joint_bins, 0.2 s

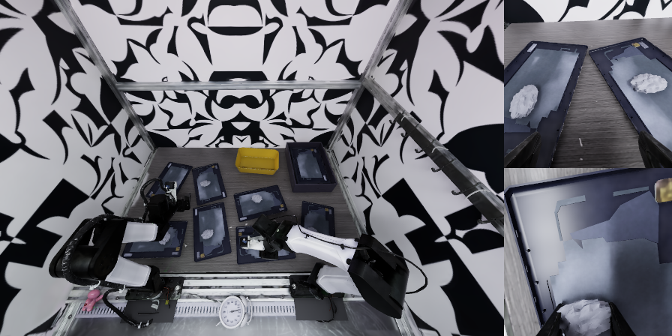R joints 51 77 35 -36 -8 -35, 129 -108 18, 1 24 -97, 100 -5 0, 43. L joints -2 90 19 45 0 1, 374 295 52, 88 -3 -47, -4 -100 -2, 94. Camera -49 -55 801, 62 -1 -78, -1 -100 1

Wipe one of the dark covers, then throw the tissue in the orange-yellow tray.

129 141 158 111 132 147 0 128 128 128 128 128 128 255
